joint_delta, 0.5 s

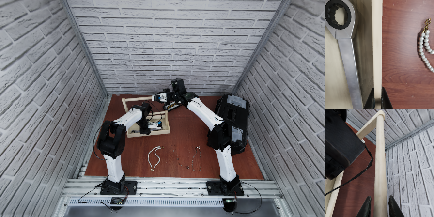R joints 33 128 126 -29 -33 -71, 472 103 271, 32 84 -43, 69 10 72, 26. L joints -19 109 82 -61 9 64, 325 161 67, -5 -16 -99, -99 -12 7, 8. Camera -119 65 891, 63 -1 -78, 0 -100 1

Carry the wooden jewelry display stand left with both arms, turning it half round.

R483420446489478476534 L562420445532497417492
